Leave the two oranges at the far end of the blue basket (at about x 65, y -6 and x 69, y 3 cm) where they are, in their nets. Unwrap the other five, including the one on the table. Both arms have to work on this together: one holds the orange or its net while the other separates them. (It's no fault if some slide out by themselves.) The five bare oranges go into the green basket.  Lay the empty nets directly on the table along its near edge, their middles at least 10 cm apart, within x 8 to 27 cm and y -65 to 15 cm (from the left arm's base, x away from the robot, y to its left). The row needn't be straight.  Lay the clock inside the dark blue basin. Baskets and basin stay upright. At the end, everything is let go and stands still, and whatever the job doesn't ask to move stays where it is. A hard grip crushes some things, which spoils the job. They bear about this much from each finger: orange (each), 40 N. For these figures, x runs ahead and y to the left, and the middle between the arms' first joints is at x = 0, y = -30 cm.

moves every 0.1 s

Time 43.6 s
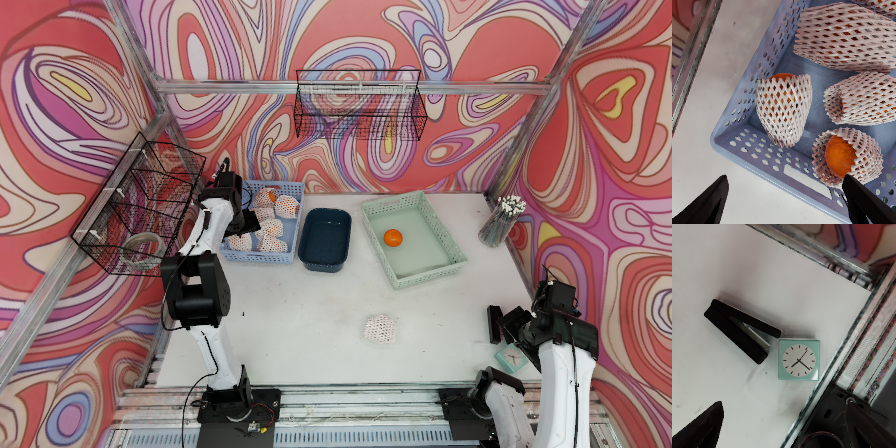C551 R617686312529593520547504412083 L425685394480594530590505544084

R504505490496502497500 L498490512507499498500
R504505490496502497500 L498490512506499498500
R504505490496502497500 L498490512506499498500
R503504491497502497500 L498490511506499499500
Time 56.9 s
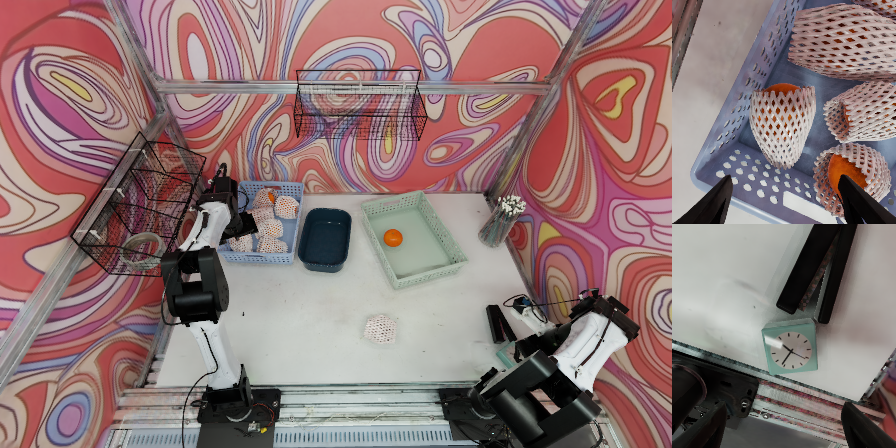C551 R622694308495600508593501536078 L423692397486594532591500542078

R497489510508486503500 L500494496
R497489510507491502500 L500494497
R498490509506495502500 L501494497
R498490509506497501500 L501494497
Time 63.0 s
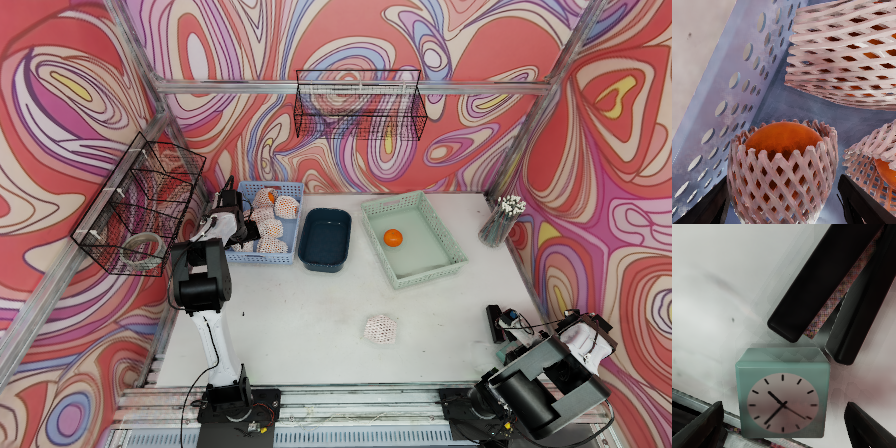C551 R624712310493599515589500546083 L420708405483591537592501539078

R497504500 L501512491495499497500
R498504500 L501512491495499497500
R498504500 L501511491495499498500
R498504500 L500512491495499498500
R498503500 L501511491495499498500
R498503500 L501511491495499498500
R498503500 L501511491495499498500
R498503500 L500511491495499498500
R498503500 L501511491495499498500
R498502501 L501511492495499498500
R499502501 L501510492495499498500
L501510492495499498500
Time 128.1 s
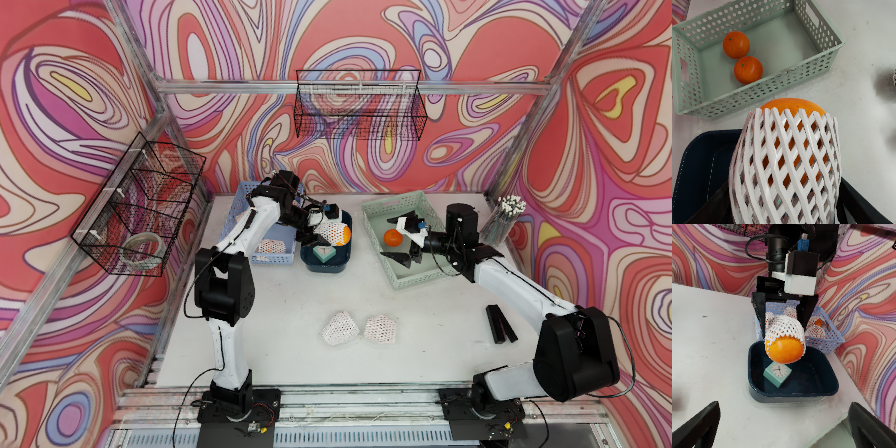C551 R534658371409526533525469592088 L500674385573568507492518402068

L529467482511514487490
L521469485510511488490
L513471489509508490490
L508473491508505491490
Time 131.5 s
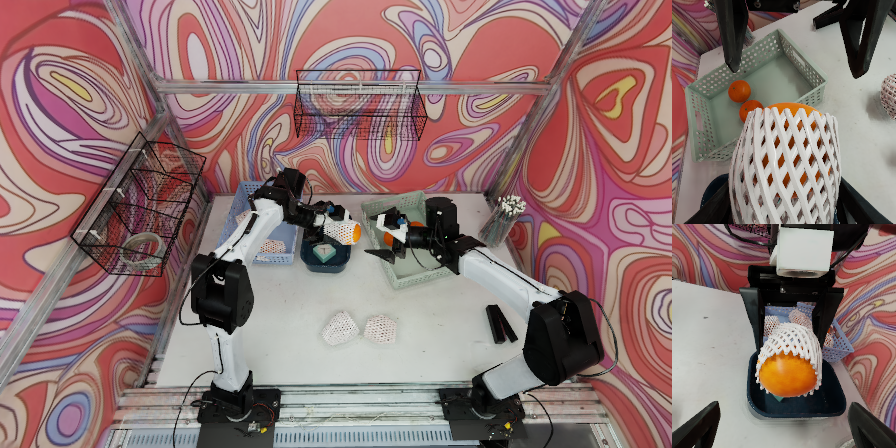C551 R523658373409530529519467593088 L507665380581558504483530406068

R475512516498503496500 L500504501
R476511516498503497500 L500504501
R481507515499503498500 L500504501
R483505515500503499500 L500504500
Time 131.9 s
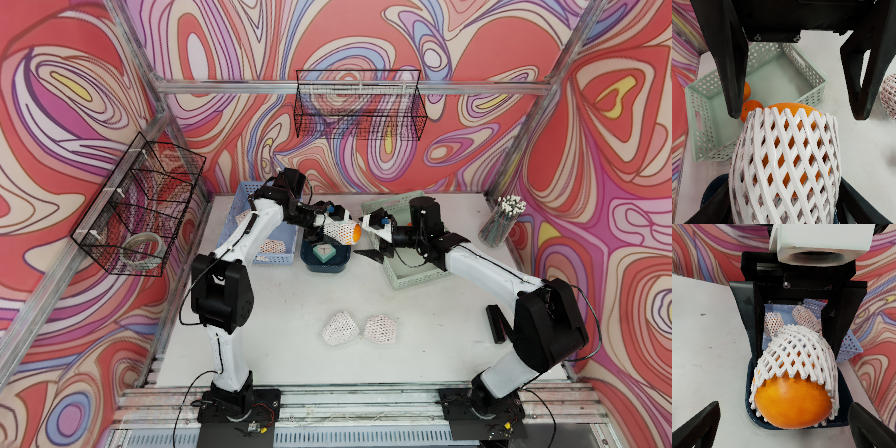C551 R516662375410534529518468593088 L507665380581558504483530406068

R485503514 L500504501
R486502513 L500503501
R488501512 L500503501
R488501511 L500503501
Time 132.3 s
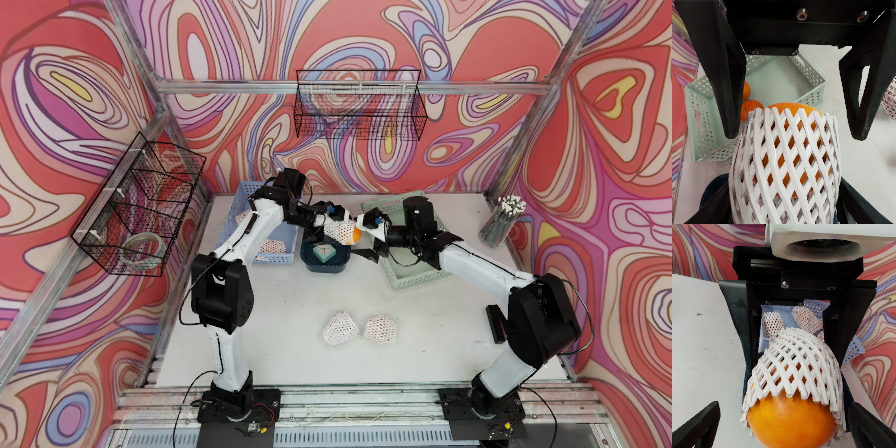C551 R513663376411535529518468593088 L507665380581559504483530406068

R488501511 L500503501
R487501511 L500503501
R489500511 L500503500
R492500510 L500502500
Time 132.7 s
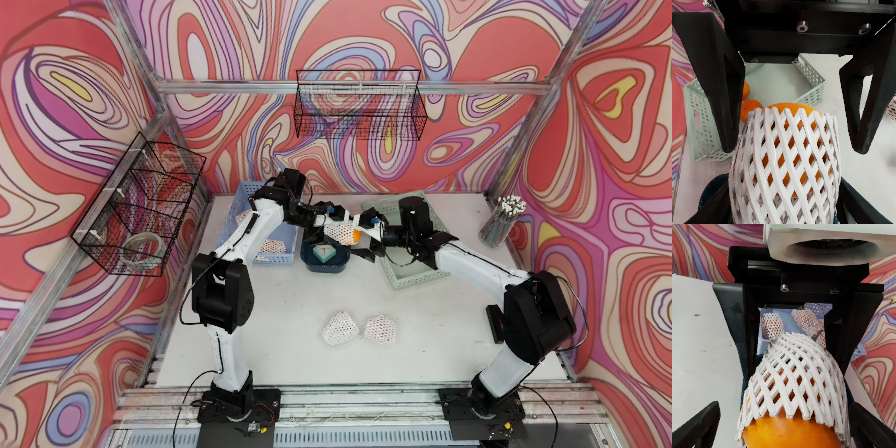C551 R511664377411535529518468593088 L507666380581559504483529406068

R494499509
R495499508
R495500508
R495500508
R495500508
R495500508
R495500508
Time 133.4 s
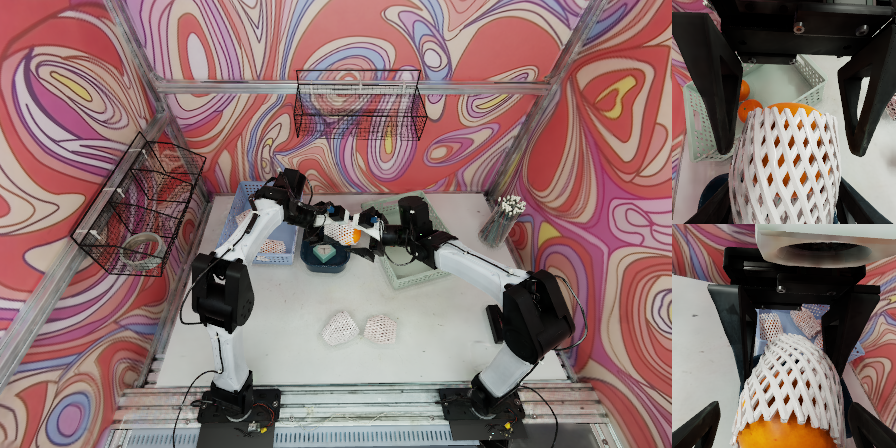C551 R511664378411534530519468593088 L507666380581559504483529406068

R495500507
R497499504
R498499502
hold
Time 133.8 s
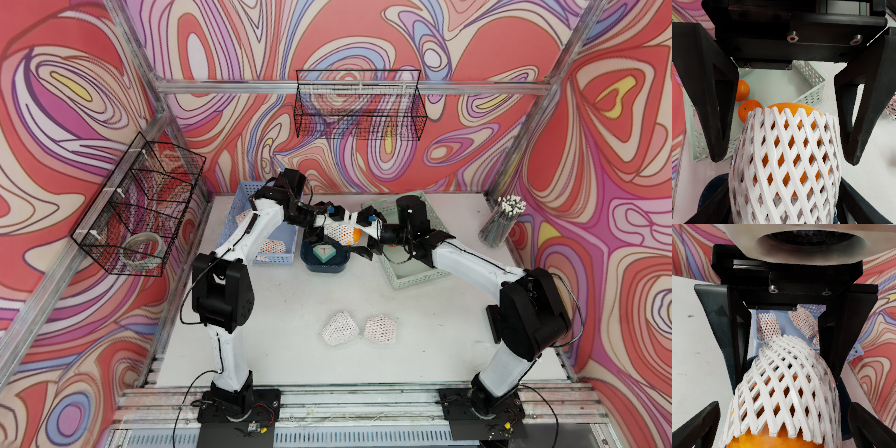C551 R510664379411534531520468593088 L507666380581559504483529406068

hold
R499499500500500500495
R499499500500500500495
R499499500500500500491
R500499500500500500491
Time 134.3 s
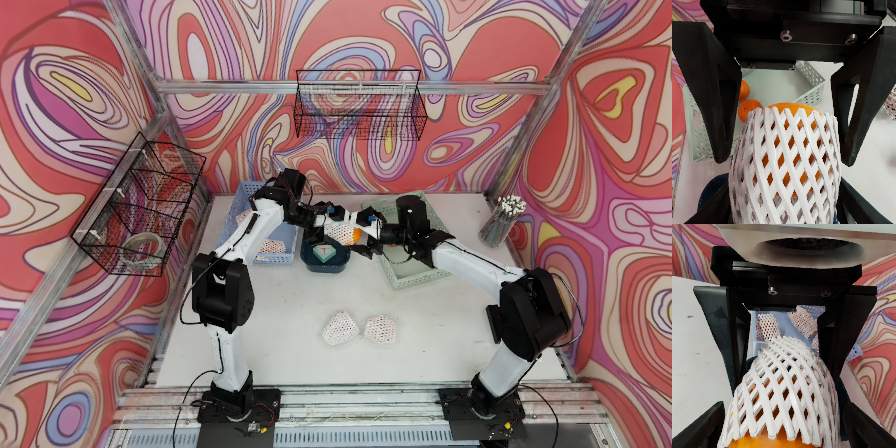C551 R510664379411534531520468593079 L507666380581559504483529406068

R500499500500500500491
R500500500500500500491
R500500500500500500491
R500500500500500500491
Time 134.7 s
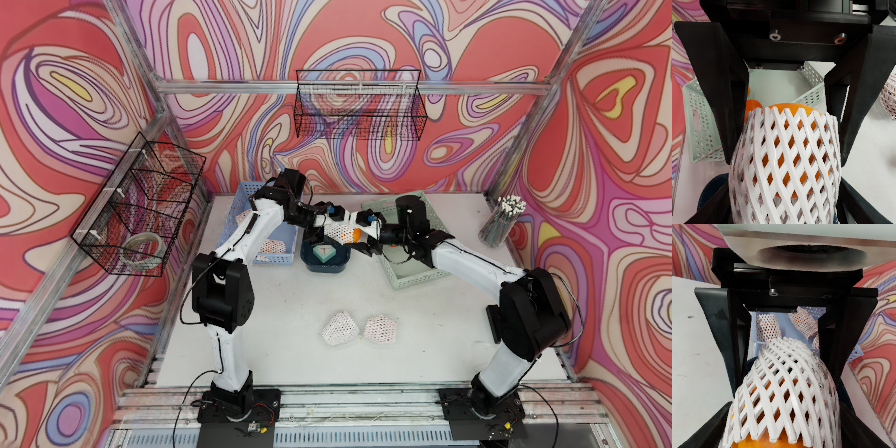C551 R509664379411534531520468593066 L507666380581559504483529406068

R501500501500500500491
R502500502500501500491
R502500502500501500495
R502500502500501500495
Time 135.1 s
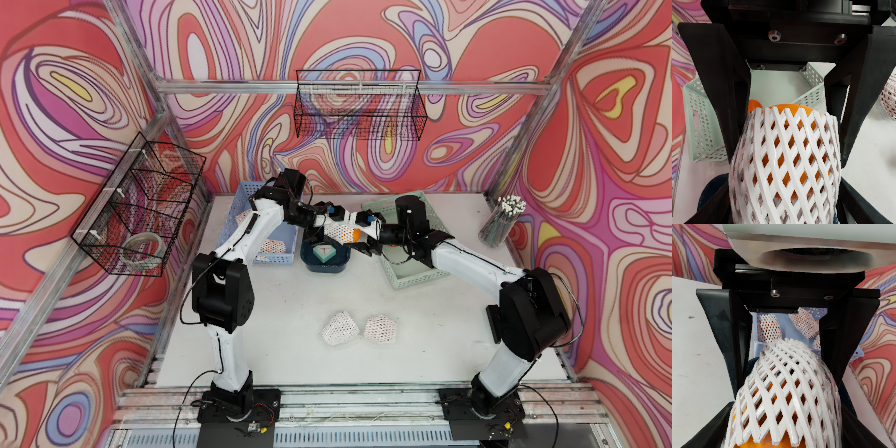C551 R509664379411534530519468593065 L507666380581559504483529406068

R501500502500501500495
R502500502500501500506
R502500502
R502500502
R501500502
R502500502
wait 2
R502500501
R502499500 L499500500
R504499499 L498501501
R506498498 L497501501
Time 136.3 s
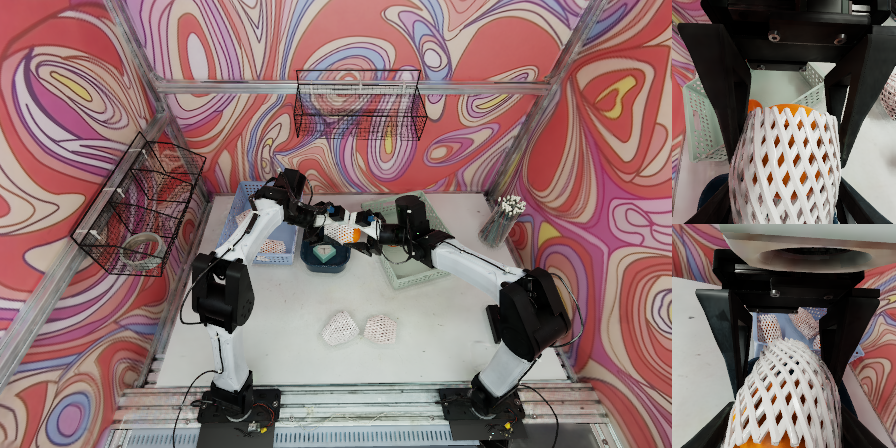C551 R509664379411534531520468593065 L507666380581559504483529406068

R509497497 L496502502
R512496495 L494502502
R516494494 L492503503
R519493492 L491503504
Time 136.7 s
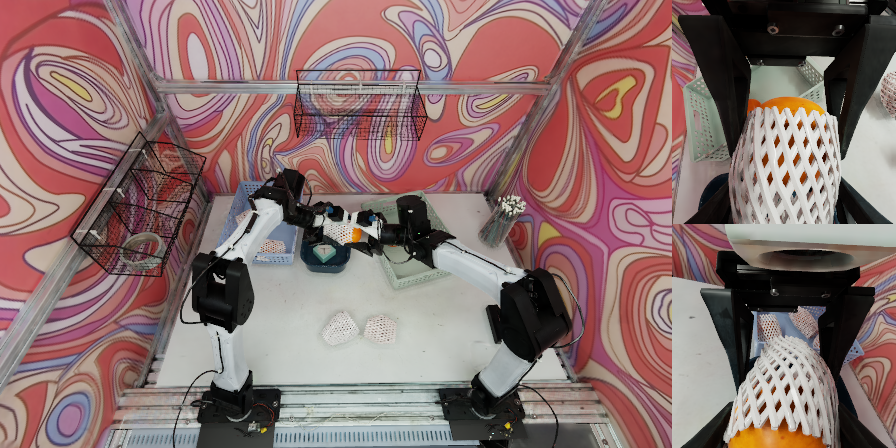C551 R510663379411534531520469593065 L506666380581558504483530406068

R520492492 L491503504
R520493491 L491503503
R517495491 L492502503
R516496491 L492502503
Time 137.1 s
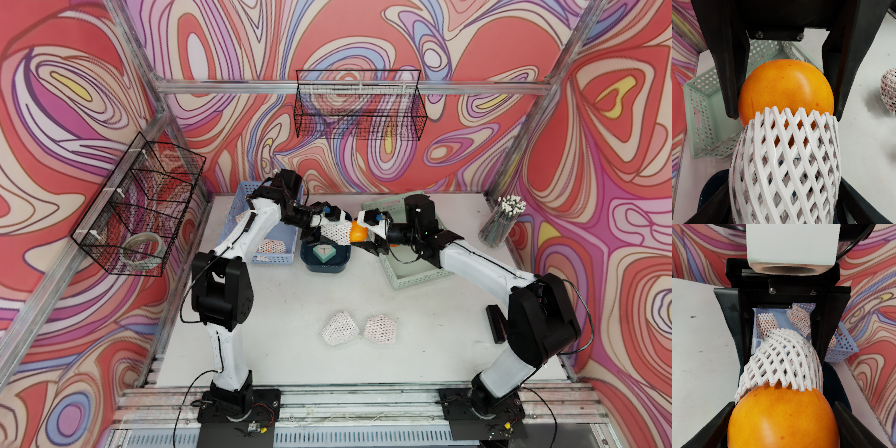C551 R514662378411534531521468593065 L504667381581558504483530406068

R513497492 L493502503
R511497492 L494502503
R508497491 L496501502
R507497491 L497500502
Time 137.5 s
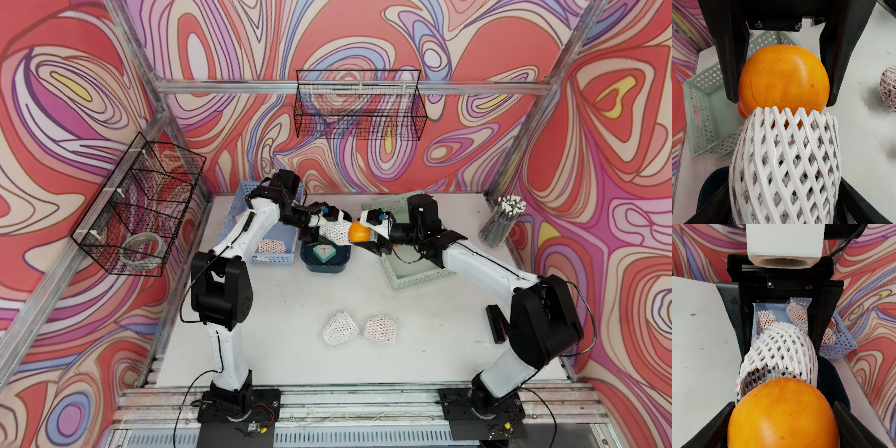C551 R516662378412534532521469593065 L503667381581558503483529406068

R506496492 L497500502
R506496492 L497500502
R506496492 L497500502
R506496492 L497500502
R506496492 L497500502
R506496492 L497500503
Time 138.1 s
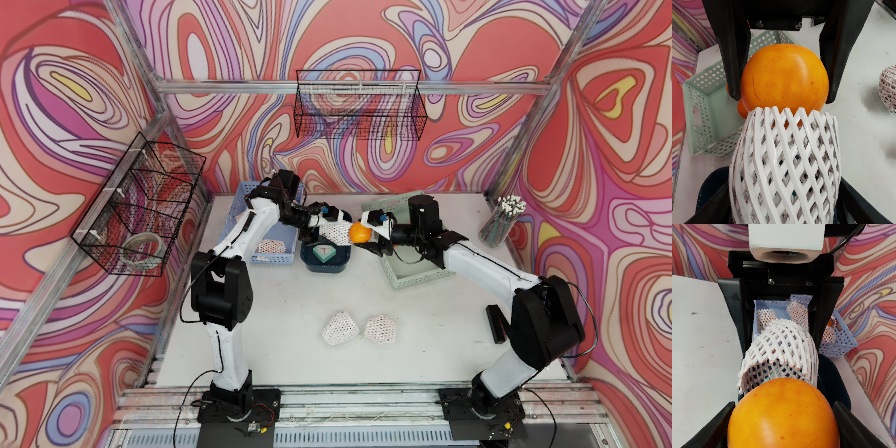C551 R517662377412535532521469593065 L503667381581558503483529406068

R504495493 L497500503
R501494494 L498500503
R499496496 L498500503
R499499498 L498500503
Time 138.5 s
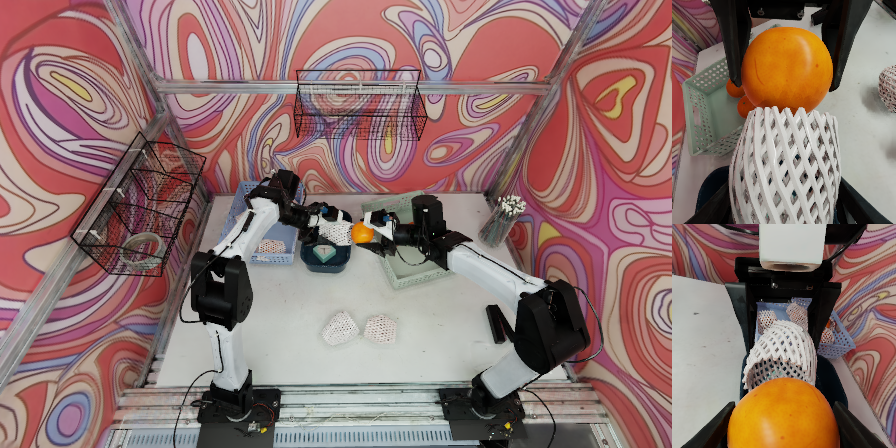C551 R518661376412534532521468592065 L503667381581558503483529406068

R499501498 L498500503
R499501499 L498500503
L498500503
L499501503
L499501502
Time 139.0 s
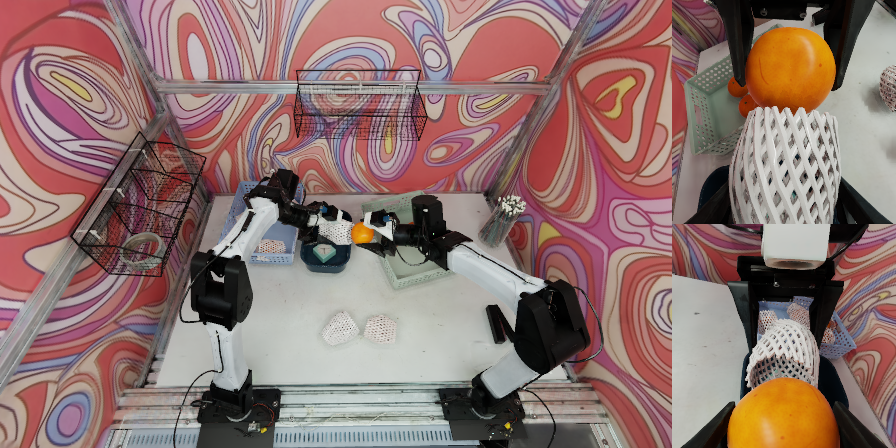C551 R518661376412534532520468592065 L503667381581558504483530406068

hold
hold
hold
R503499498 L497502502
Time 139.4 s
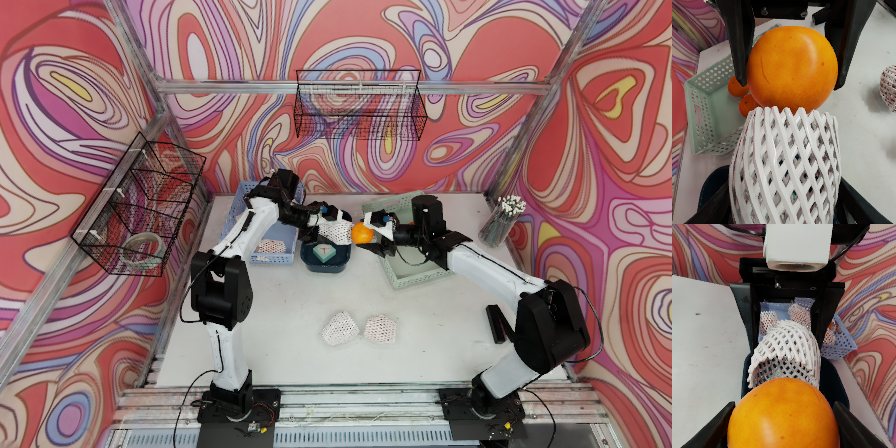C551 R518661376411534531520468593065 L503667382581558504483530406068

R507498497 L495503502
R518497496498502499500 L489506501499499501490
R528496495496503498500 L485508498
R533501499492507495500 L484511492498498501490
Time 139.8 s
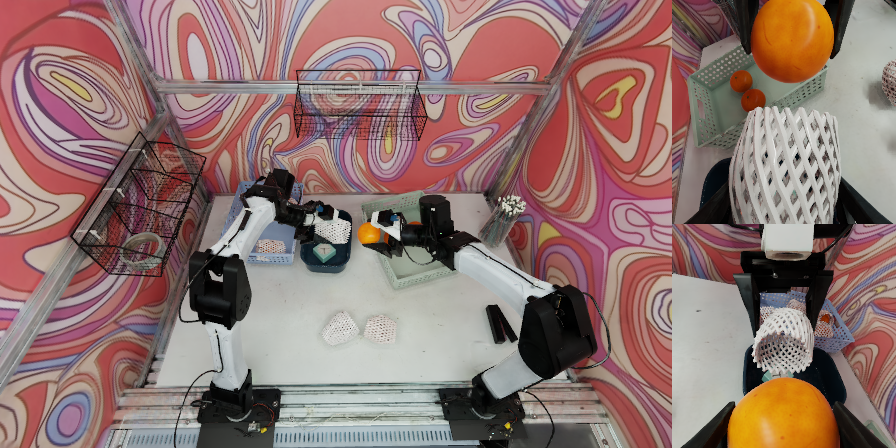C551 R524660376413536533523470593065 L499668383581559505484529406068

R534508502488511492500 L485514485496497501490
R536522507480516486500 L484515473495495501490
R541529514476521482500 L483507467497494501490
R548533521473526477500 L479504460498491501490
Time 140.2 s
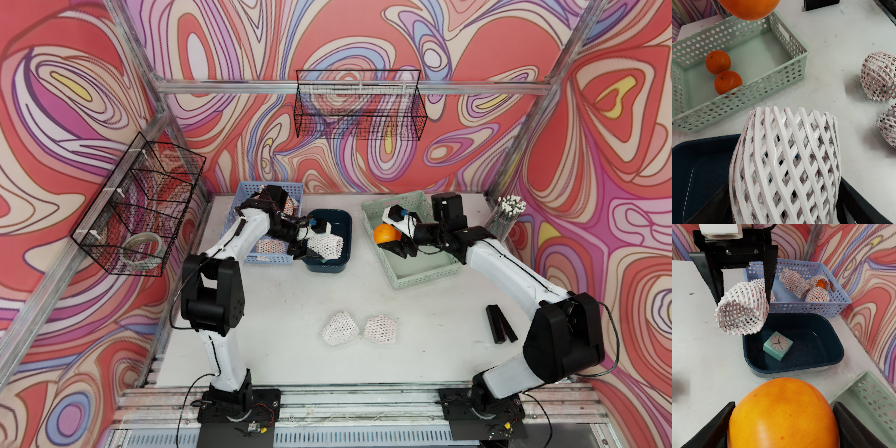C551 R535663378422550538533482592065 L494677374580560502488519402068

R553542525469529474500 L476507458498489501490
R556554523464530471500 L472516454495487502490
R558558518462531469500 L470522452494486503490
R553556511465528469500 L468526449492485503490
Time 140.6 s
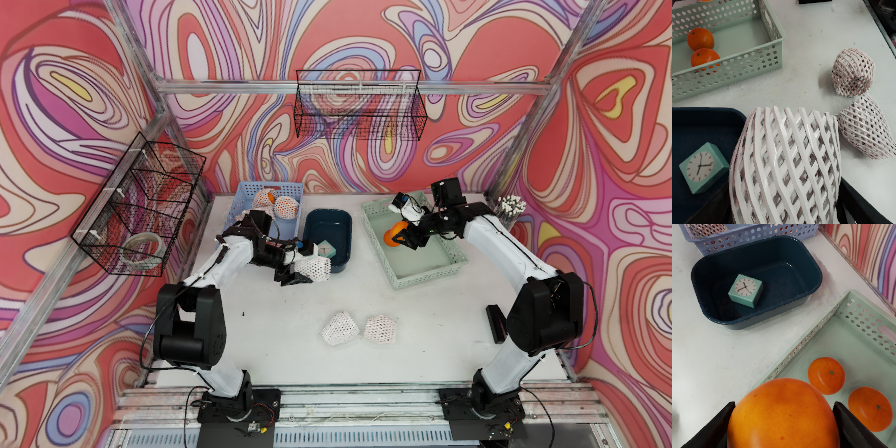C551 R549674388449577537555496584065 L485683357579561506500510400068

R547552505468524470500 L467529446492484503490
R538556500477517478500 L468529448491484503490
R533561498485511485500 L470530451491485503490
R524563495491507491500 L476530461493489503490
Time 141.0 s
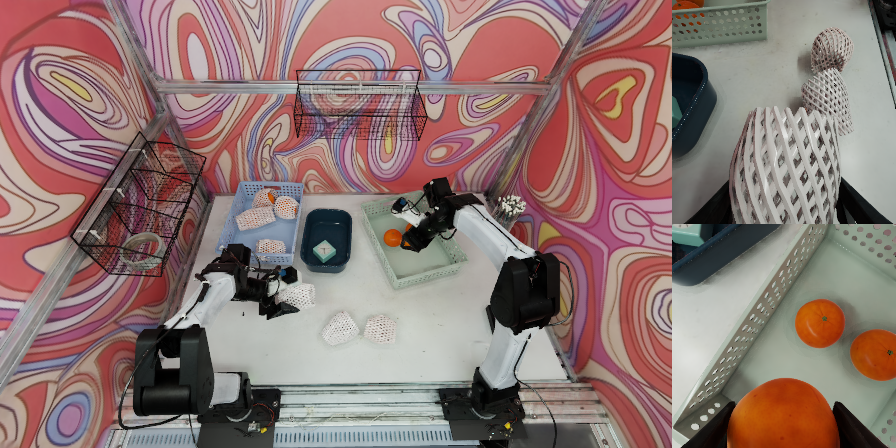C551 R559689389469592525566502575065 L475691341577562512516499401068

R515561499495504494500 L481532467494492503490
R506552505498502496500 L488534478497497503490
R502544508500501497500 L493536487500499504490
R502533509501501497500 L496535495502501504490
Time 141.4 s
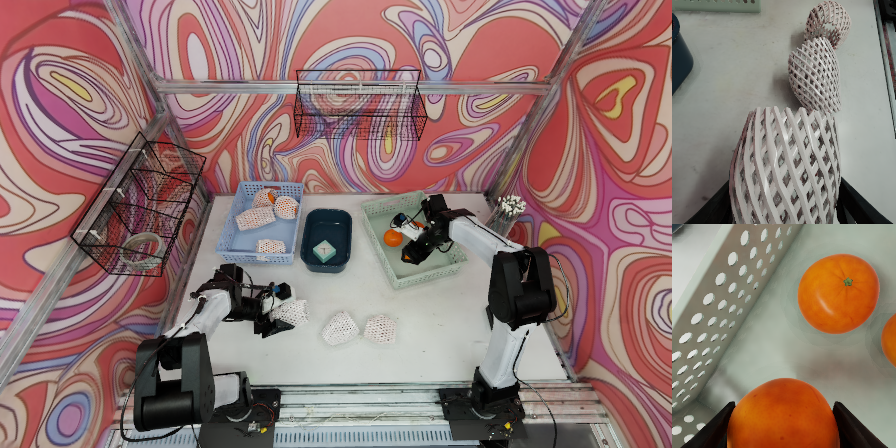C551 R561703387471593522567503574065 L472700334577563513522493403068

R503526507501501497500 L497536499503501504490
R503518505500501497500 L497529501503501504490
R503515503499501497500 L497522501504500503490
R504513501498502497500 L497513501504500503490
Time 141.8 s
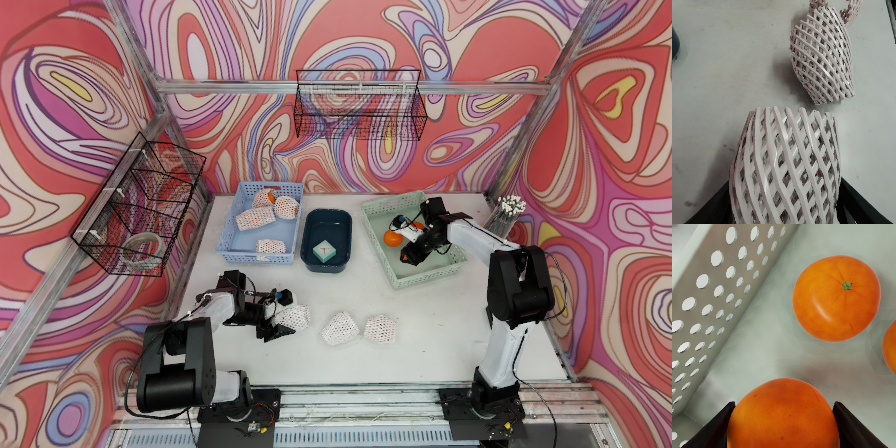C551 R560705389471592525567501574065 L471708334577563513521494402068

R504514499498502497500 L498509499503500503490
R504514498497501497500 L498507497501500503490
R504514498497501497500 L498507496
R504512499497501497500 L498507495
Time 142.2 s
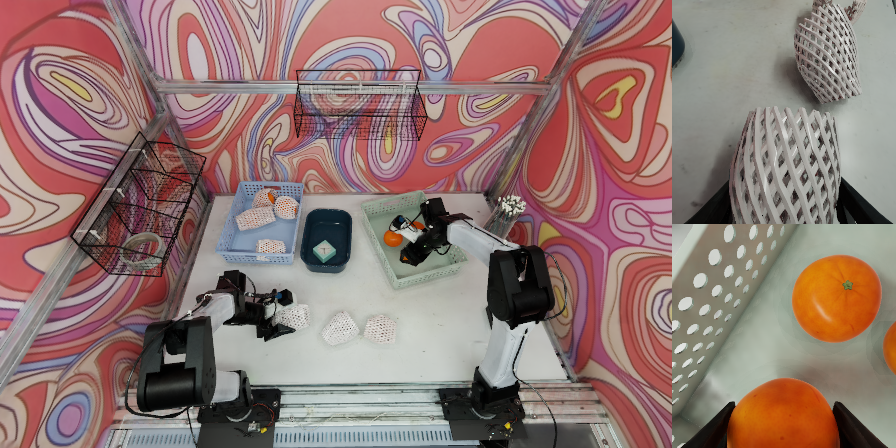C551 R560706389471592525568501574065 L471708335576563514521496402068

R504512499497501497500 L498507494
R504512498497501497500 L498507494
R504512498497501497500 L499507494
R504512499497502497500 L498507494
R504512498497502497500 L498507494
R504512498497501497500 L499507494
R504512498497501497500 L499507494
R504512498497501497500 L498507494
R504512498497501497500 L499506494
R504512498497501497500 L499507494
R504511498497501497500 L499507494
R503509498497501497500 L498507494
R502505499 L499507494
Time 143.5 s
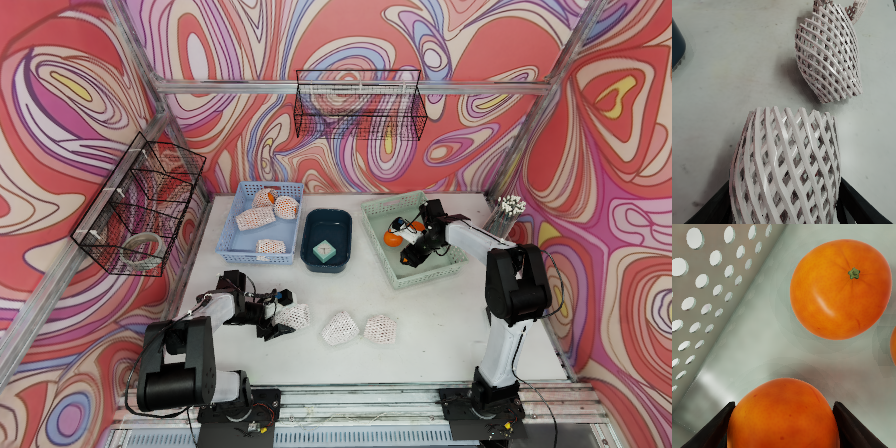C551 R561709389473593524568501573065 L471708335576563514521497402068

R501502499 L499507494
L499507494
L499507494
L499507494
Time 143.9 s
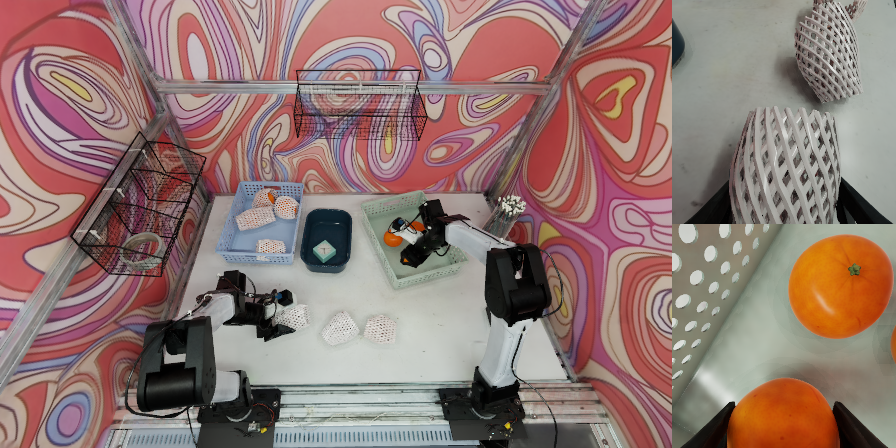C551 R562709389474594524568501573065 L471709335576563514521496402068

L498505494
L498503497
R500498500
R499497501
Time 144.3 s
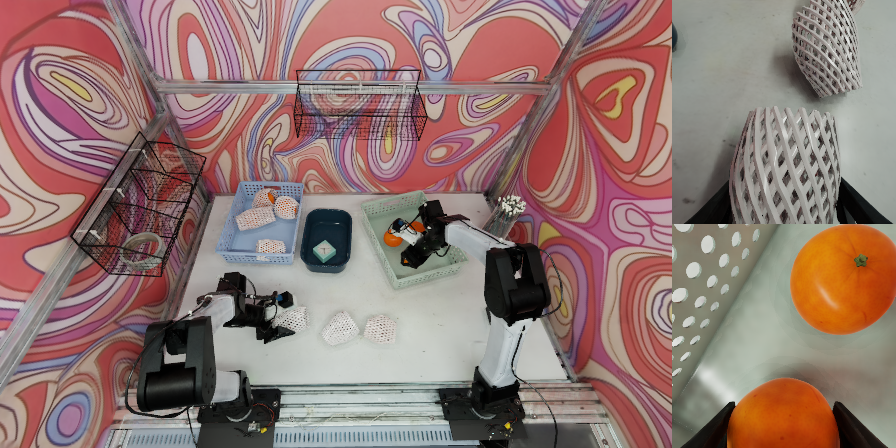C551 R562710388474594522568501573065 L471710334575565514521496402068

R499497502
R499497502
R499497502
R499498502
R499498502
R500498502501500501516 L501499499501500500516
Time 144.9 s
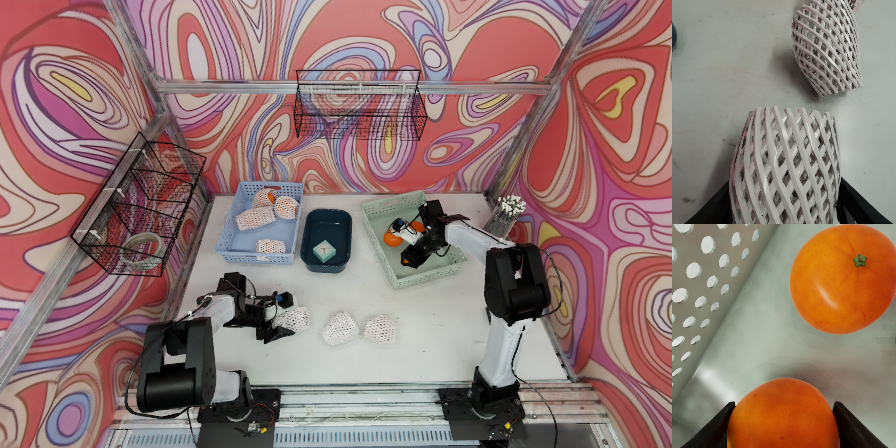C551 R562709388474594522568501573067 L471710334575565514522496402070

R500498502501500501516 L501499499500500500516
R499498502501500501510 L500500500500500500511
R498498501
R498498502
